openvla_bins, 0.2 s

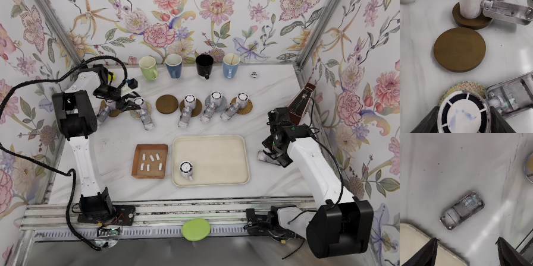R 288 71 836, 24 26 94, 59 73 -35, 69. L -278 -138 1026, 75 24 62, 13 86 -49, 53. Camera 878, 0 -50 -87

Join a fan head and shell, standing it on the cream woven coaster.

131 128 132 125 136 151 188 128 128 128 128 128 128 32
